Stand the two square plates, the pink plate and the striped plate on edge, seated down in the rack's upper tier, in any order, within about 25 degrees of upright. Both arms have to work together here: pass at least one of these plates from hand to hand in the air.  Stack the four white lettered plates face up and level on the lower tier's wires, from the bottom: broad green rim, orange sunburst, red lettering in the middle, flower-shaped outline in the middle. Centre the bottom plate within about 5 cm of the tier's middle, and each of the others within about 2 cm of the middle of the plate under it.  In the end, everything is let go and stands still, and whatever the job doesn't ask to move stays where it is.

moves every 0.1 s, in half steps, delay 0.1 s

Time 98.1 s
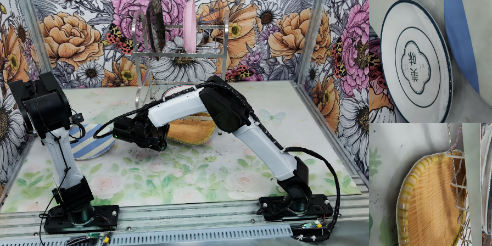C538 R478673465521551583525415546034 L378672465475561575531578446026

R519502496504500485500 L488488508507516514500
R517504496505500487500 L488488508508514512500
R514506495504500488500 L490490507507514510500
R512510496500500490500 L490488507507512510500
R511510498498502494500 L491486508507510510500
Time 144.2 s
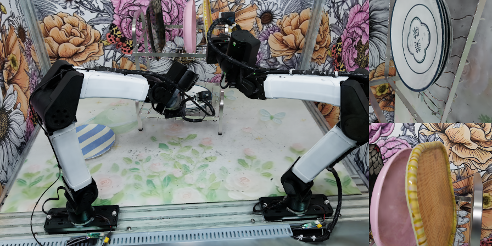C538 R520589477478487597597502522024 L491643466510560579517577439022

L463440436495480465500
L465454446495482472500
L465452446495482467505
L464448444493480466505
L468456454495484472500
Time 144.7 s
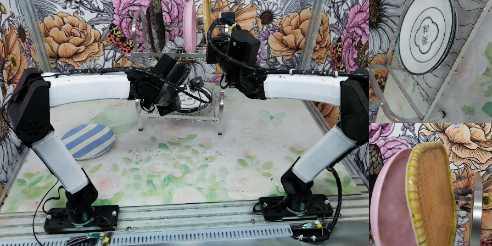C538 R520589477478487597597502522024 L487632456516558580539570441025

L467446452497482468500
L467436452497480463500
L473444460498484470500
R487514495493498507500 L471428462499482464505
R476528490485496513500 L467424459499480460505
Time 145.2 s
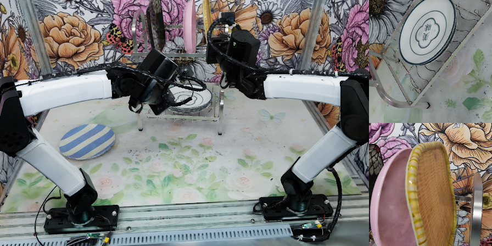C538 R520589477478487597597502523024 L483623446521557580559558444028

R477528491486496512500 L472436466500484468500
R467538487480494516500 L469434466499482467500
R456544482476492521500 L466434465498480465500
R453542481475492520500 L470440467498482470500
R449548482473492521500 L466438468499482467500
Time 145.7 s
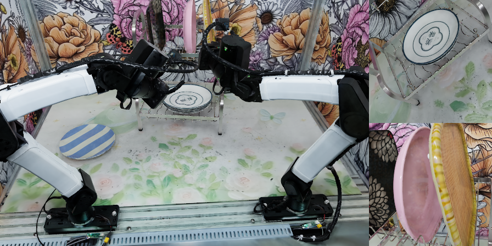C538 R512596474473495596595512528024 L481614440525553581573544448030

R449550482473492524500 L461438468501482466500
R446550481471492525500 L461440468499484467500
R441556482471490525500 L461436468501484466506
R441554485469492526500 L460434470499482464506
R441554485469492526500 L461440471499482467500
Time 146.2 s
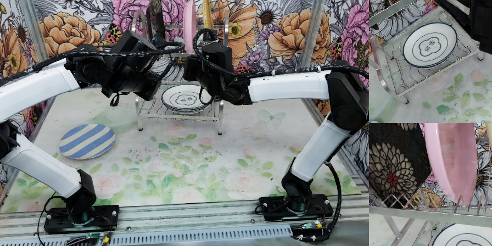C538 R500606470465507594591528532024 L477604434529549582585527454034

R437556485468490524500 L457440473499482467500
R434556485468488524500 L456442475498482465500
R435554484468488524500 L457444476499482467500
R433558483468488524505 L455444477501482466500
R431558482467488525505 L454444478501482466500
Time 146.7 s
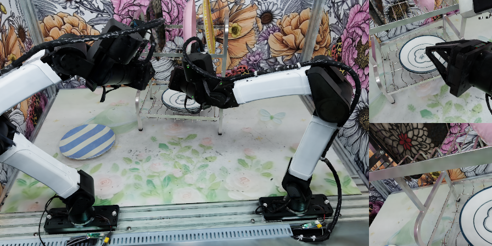C538 R488617467458519589584545530025 L474593429533543584592506461036

R433556483468488524500 L453448481499484467500
R431556482467488523500 L451446485499484467500
R429556481465488524500 L452446487498484465500
R431552482467488523500 L455450487499484467500
R430556480467488523500 L456452489499486467500
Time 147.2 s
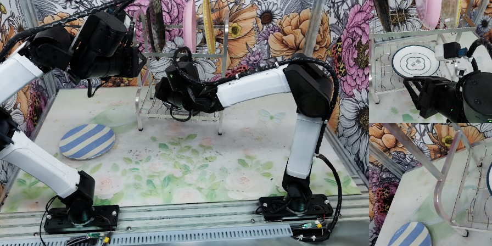C538 R474630464448531580574562524028 L469582424537536586593481467036

R430558480465488524500 L454454493499486467500
R433554480467490523500 L453456496498486470500
R430552480467490523505 L456456496498488470500
R428550479465488524505 L460460498498490472500
R430546480467490523500 L464466501499492477500
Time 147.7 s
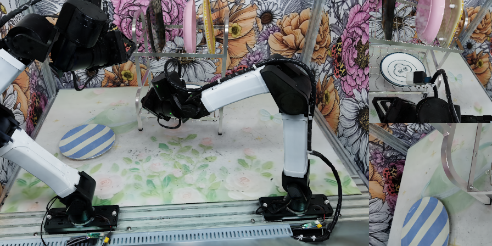C538 R464641462441539571567573515032 L465575422540530587588462472036

R430548480467490523500 L468468503497494478500
R426550478467488525500 L472470505496496476500
R430546480468490524500 L476472504496496476500
R429550478468490524500 L481474508497498478500
R429550478468490524500 L486476512496500481500
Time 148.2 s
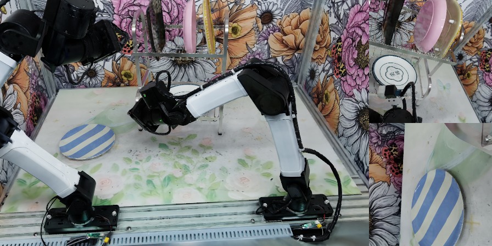C538 R452653459433546558558581502033 L462570423540527588583449477036

R438540480473490521500 L488480511499502484500
R441542482475490520500 L494486509500504490500
R441542482475492520500 L500492507501506494500
R444542485476492519500 L498500511
R449546486477492516500 L498504511501502502500
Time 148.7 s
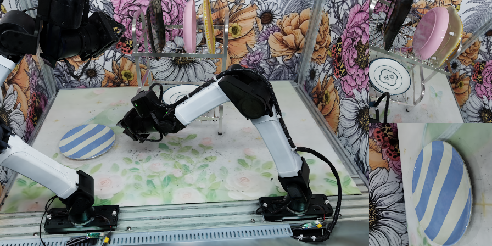C538 R441663457426548547550586491033 L459568426539525589579441482036

R467528487485494513500
R470522489488496511500 L501498497503506501500
R473518492491496511500 L498498497503506501500
R475514493492496510500 L495498496
R479522495493496507500 L493498497
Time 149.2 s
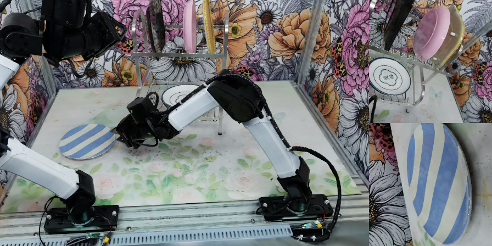C538 R436670455423548541546587483033 L460568428539525589578440482036

R482524495495498506500 L493498497
R482518495496498505500 L493498497
R485518496496498505500
R487516495496498505500
R487514495496498505500
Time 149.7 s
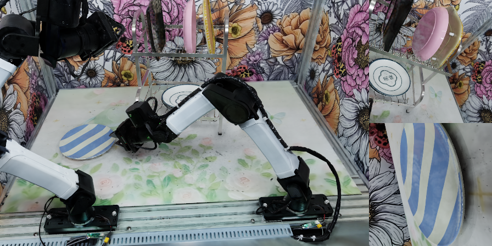C538 R434674455421548539544588481033 L459568427540524588578441480036

R488518496
R488520496
R489516498
R491512497
R491506497
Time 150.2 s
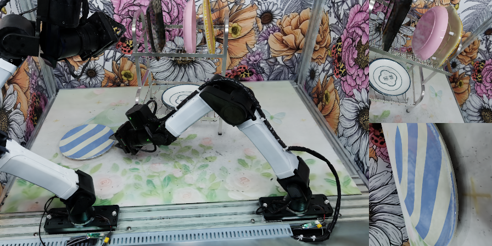C538 R434676455421548538544588480033 L459568427541524588579442480036

R491502497
R492504496
R492504496
R495506496
R496504498
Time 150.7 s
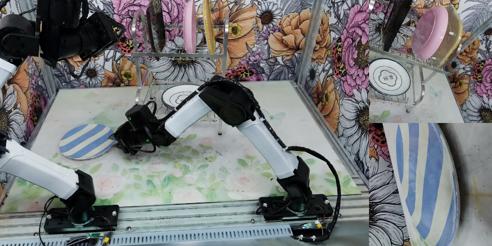C538 R433676454421547538543588480033 L459568427541524588579441480036

hold
hold
hold
hold
hold
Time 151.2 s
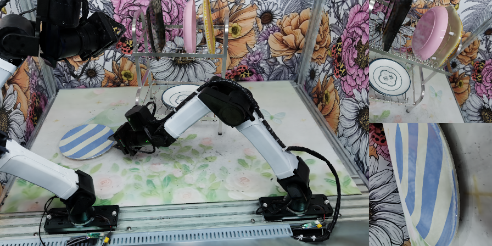C538 R433677454420547538543588480033 L459568427541524588579441480036

hold
R497514502
R492528506
R488546508
R488556508
R487558509
R484552511
R480538514
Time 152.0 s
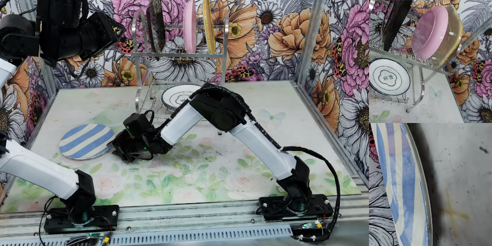C538 R429685455420546538542589480033 L459568427541524588578441480036

R485544513498500494500
R489542512496500491500
R491542511496500488500
R502540506495502486467
R509538503495502486467
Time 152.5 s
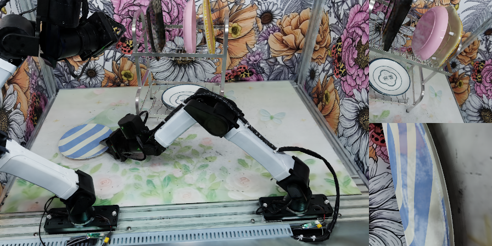C538 R423687458418543538539590482013 L459568427541524588578441480036

R514516503496502488488
R514502503498500489500
R514488503498500489500
R514474503498500489500
R516460501498500489497
